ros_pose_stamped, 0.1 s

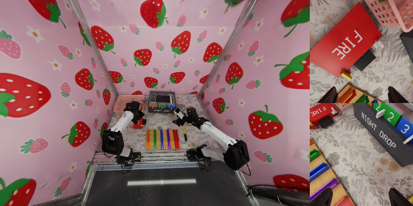R 283 -127 157, 46 58 -67, 76 -65 -3, 82. L 309 222 127, 26 -15 -95, 68 -67 29, 72. Camera -119 87 893, 63 -2 -77, -3 -100 0
right_pose: {position: {x: 0.2829, y: -0.1272, z: 0.1573}, orientation: {x: -0.833, y: -0.378, z: -0.360, w: 0.183}}
right_gripper: {position: 0.0816}
left_pose: {position: {x: 0.3095, y: 0.2224, z: 0.1271}, orientation: {x: 0.909, y: 0.388, z: 0.094, w: 0.121}}
left_gripper: {position: 0.0720}

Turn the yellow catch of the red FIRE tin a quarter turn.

right_pose: {position: {x: 0.2947, y: -0.0624, z: 0.1472}, orientation: {x: -0.784, y: -0.415, z: -0.402, w: 0.225}}
right_gripper: {position: 0.0829}
left_pose: {position: {x: 0.3093, y: 0.2355, z: 0.1504}, orientation: {x: 0.958, y: 0.190, z: 0.160, w: 0.145}}
left_gripper: {position: 0.0722}
